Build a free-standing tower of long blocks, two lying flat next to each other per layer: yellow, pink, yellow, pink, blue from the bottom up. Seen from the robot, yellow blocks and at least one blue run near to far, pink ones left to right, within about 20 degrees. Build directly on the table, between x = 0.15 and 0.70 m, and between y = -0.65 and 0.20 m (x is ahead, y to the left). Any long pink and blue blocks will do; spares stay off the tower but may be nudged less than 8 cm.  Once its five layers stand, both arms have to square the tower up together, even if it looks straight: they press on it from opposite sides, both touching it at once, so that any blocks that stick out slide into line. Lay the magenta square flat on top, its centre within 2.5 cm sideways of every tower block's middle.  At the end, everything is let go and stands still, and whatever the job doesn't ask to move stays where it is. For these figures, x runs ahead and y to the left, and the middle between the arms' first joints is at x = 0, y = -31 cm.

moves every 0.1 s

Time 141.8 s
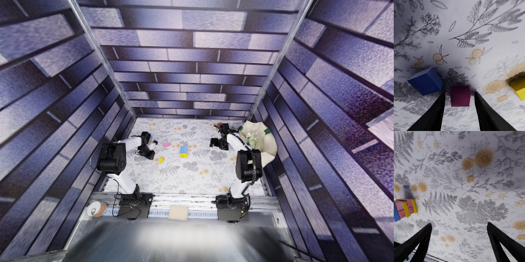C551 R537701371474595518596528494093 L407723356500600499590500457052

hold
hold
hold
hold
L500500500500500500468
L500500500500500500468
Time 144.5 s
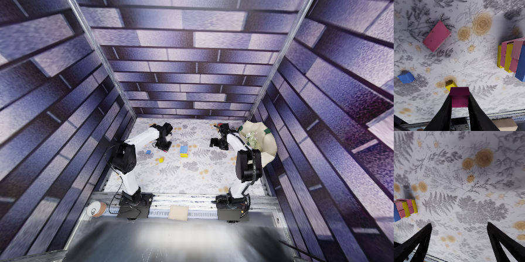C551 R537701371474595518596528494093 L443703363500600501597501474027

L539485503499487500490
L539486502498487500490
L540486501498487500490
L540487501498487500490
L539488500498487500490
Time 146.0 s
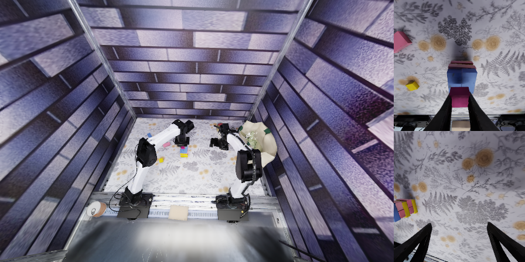C551 R537702371474595518596528494093 L475700368500600500600500499027

L503507496
L503508497
L504507498
L505504498
L505501498
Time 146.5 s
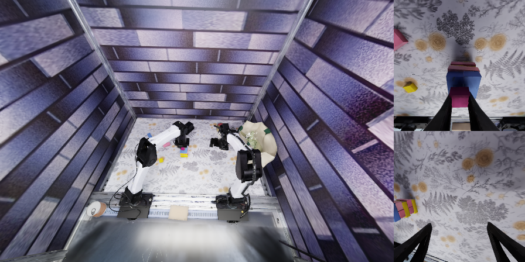C551 R537702371474595518596528494093 L475703367499600499600501499027

L505499498
L504499497
L504499497
L504498497
L504497497
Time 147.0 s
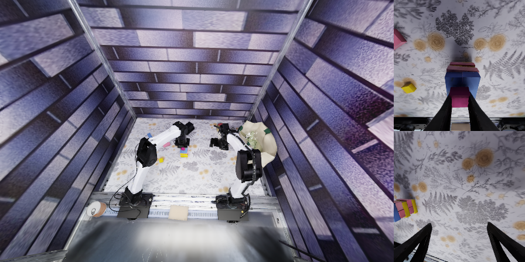C551 R537702371474595518596528494093 L476704367499600499600501499027

L503497498
L501498499
L500497500
L500497501
L500498501
L500498501
L500498501
L500498501
L500498501
L500498501
L500498501
L500498503
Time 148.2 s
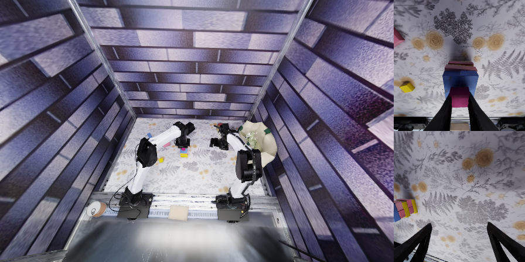C551 R537702371474595518596528494093 L476703367500600499600500500027

L501499506501502500490
L501500506500503500490
L500503503499503501490
L498508500498503502490
L497511499497502503490
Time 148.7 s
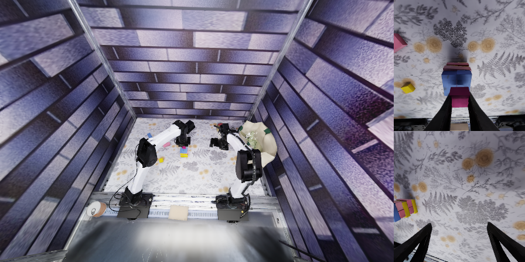C551 R537702371474595518596528494093 L478700369502600502600498499027

L497512499497502503490
L497511499497502502490
L497509499498502502490
L498504500
L498503500
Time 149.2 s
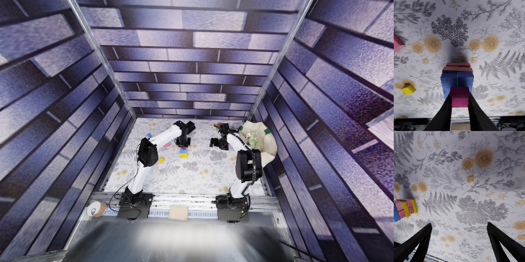C551 R537702371474595518596528494093 L477702368500600500600500497027

L498502500
L498502500
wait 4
L499504500500499500505
L500506500
L501504501501499500528
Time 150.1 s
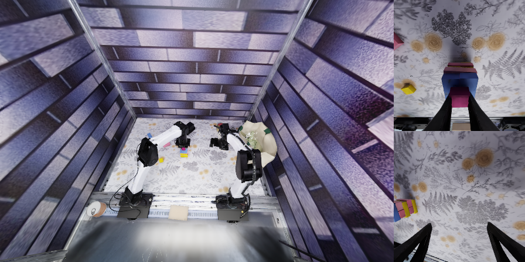C551 R537702371474595518596528494093 L476704367499600498600501497032

L502500503502499499528
L503497504502499499516
L503496503
L503488503
L503479503
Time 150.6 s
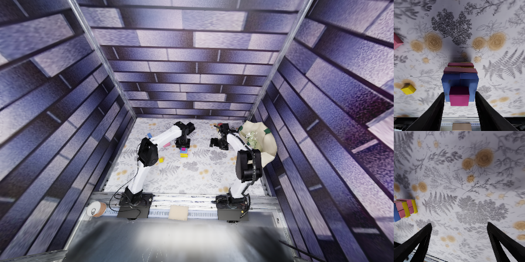C551 R537702371474595518596528494093 L476704368499600498600501497054

L502469503
L501464501
L493466494500500500540
L485469488499500501540
L476475482498499502520
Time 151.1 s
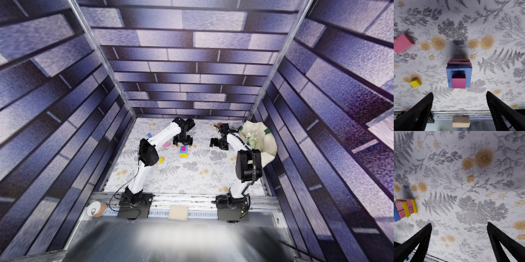C551 R537702371474595518596528494093 L476695368499600498600501497093

L473472480
L480471485
L483472487504501497500
L486478490504501497500
L485483489504501497500
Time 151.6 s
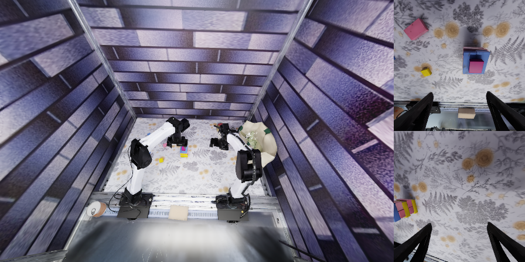C551 R537702371474595518596528494093 L466690361496600495600504498093

L490483495505501497500
L493483497506501496500
L495484499506501496500
L494485497505500496500
L494485498505500496500
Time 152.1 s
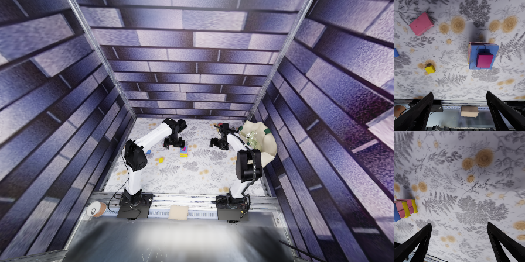C551 R537702371474595518596528494093 L462689358497600495600503497093

L495484498505500496500
L495485498505500497500
L497485499505501497500
L499486500505501497500
L500487501505500497500
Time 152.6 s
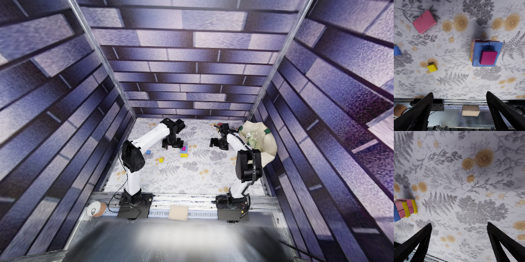C551 R537702371474595518596528494093 L460688357497600495600503497093

L501487502505500497500
L501487502505500497500
L501487502505500497500
L501488502504500497500
L500493501503500498500
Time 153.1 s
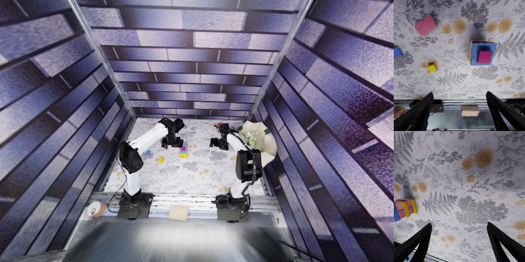C551 R537702371474595518596528494093 L461685357500600499600500497093

L500498501
hold
hold
hold
hold
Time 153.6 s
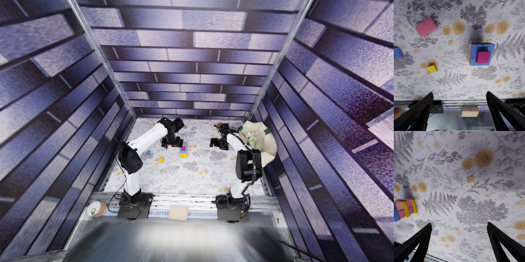C551 R537702371474595518596528494093 L461685357500600500600500497093

hold
hold
hold
hold
hold
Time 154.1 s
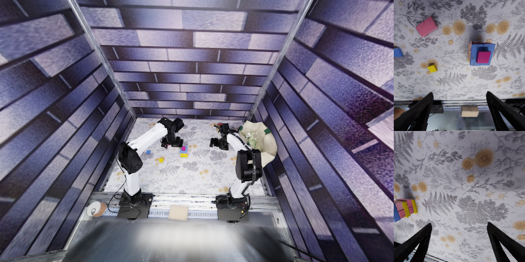C551 R537702371474595518596528494093 L461685357500600500600500497093

hold
hold
hold
hold
hold
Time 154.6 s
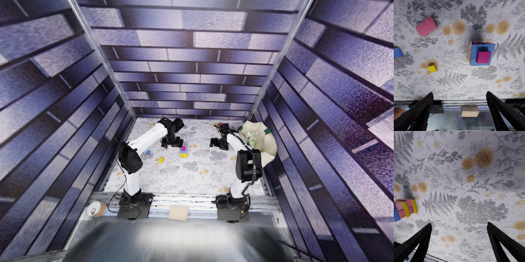C551 R537702371474595518596528494093 L461685357500600500600500497093

done
